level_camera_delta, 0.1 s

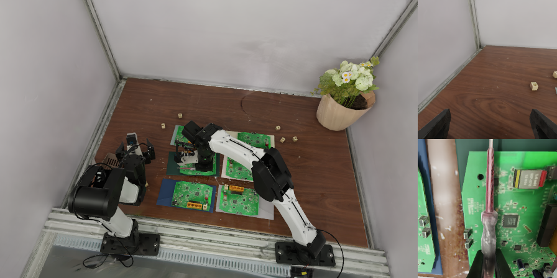R -8 935 452, -6 100 -1, 2 1 100, 13. L -279 858 521, -24 18 95, 97 7 23, 91. Camera 959, 1 84 54, 100 -2 0

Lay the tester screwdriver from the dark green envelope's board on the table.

R501498501501500499492 L500500500
